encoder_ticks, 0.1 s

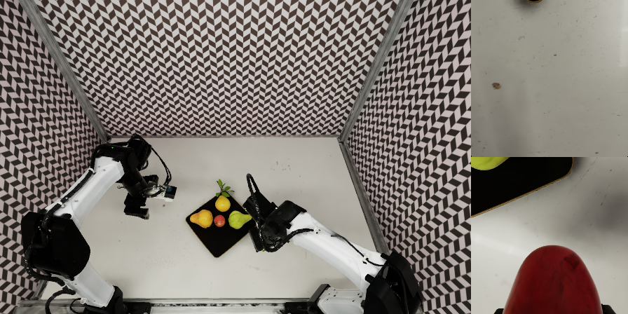R joints 42 74 55 -59 4 20, 191 -146 106, 19 7 -98, 35 -94 0, 52. L joints -11 96 86 -79 5 83, 297 231 147, -2 -11 -99, -100 7 1, 91. Camera -112 -58 886, 64 0 -77, 0 -100 0
2523,2891,2671,1378,2088,2281,52,1924,3145,3029,1152,2110,2990,91

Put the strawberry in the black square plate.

2585,2975,2750,1384,2128,2446,11,1924,3145,3029,1152,2110,2990,92
